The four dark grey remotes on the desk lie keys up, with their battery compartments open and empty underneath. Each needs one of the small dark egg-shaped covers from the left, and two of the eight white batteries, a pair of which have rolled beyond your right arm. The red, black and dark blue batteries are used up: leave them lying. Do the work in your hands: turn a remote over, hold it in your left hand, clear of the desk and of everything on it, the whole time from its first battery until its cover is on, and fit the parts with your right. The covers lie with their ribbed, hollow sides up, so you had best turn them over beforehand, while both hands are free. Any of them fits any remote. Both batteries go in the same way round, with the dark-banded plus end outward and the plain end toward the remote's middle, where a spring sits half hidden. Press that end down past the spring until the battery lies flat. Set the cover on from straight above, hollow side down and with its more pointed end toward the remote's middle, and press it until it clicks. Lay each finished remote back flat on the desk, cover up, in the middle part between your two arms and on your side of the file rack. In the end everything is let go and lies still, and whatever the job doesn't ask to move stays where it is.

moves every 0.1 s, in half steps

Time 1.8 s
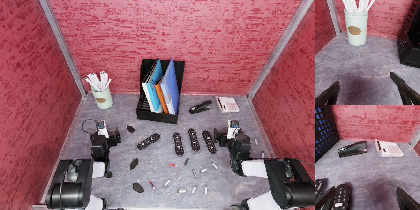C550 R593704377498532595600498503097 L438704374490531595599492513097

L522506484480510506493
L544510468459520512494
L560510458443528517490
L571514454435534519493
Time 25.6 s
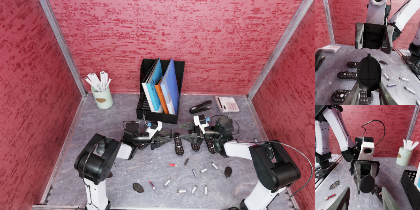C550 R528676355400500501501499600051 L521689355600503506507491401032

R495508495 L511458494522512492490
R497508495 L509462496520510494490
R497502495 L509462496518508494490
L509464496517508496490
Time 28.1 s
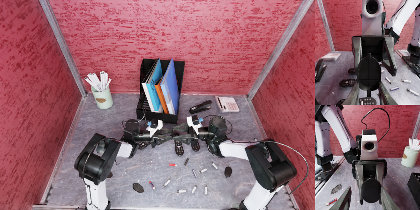C550 R521677353400500498498503600046 L522684355600500503503500400033

R488490508504502501493 L501502494
R489490506506502501493 L501502494
R489492504506500501493 L501502496
R492492500504498501493 L501504496
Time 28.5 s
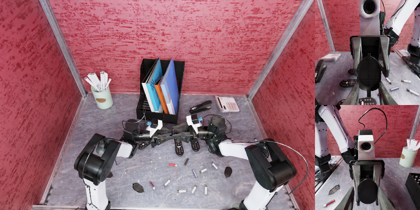C550 R520676354400500499499501600036 L522683354600499502502501400033

R494494499504498501493 L501506496
R502498500502500500493 L500506502
R506498501502500500493 L499506504
R506498501500500500495 L499506504
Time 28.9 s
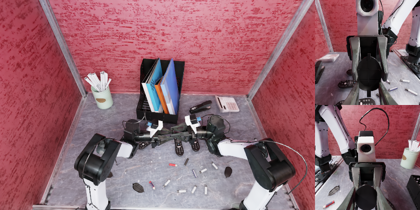C550 R519676354400500498498501600033 L522683354600499501501501400033

R506498501500500500495 L497506503
R506498501500500500506 L497506503498498502522
R506498501 L499506504498498502522
R504498501 L499506504498498502514
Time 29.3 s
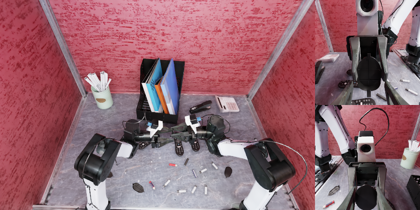C550 R519676354400500498498501600033 L522683354600499501501502400053

L499504504
L500504502
L500504502
R514500501 L484502501
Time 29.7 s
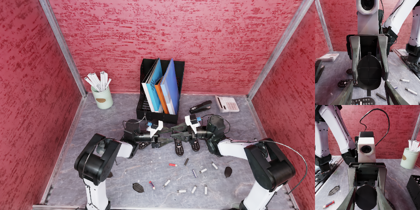C550 R519676354400500498498501600033 L522684354600500501501501400053

R526500502 L467502501
R547518481510492482500 L446508493483484503500
R564538460518484463500 L429510487468468505500
R573552436523476448500 L423508479458456505500
